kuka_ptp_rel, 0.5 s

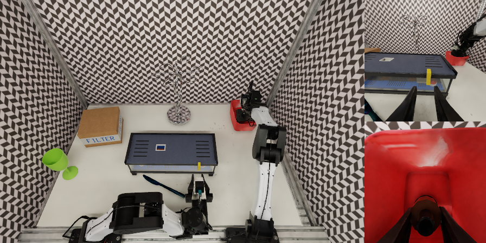R joints -8 142 120 -36 -6 -10, 599 -378 41, 52 2 -85, 5 -100 1, 49. L joints -86 131 61 86 -86 13, 196 -97 140, 100 0 0, 0 -100 4, 30. Camera -119 -37 889, 63 0 -78, 0 -100 -1

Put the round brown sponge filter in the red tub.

R: PTP_REL {A1 0.31, A2 0.01, A3 -0.09, A4 0.14, A5 -0.13, A6 -0.19}
R: GRIP(62.8)
L: GRIP(30.1)
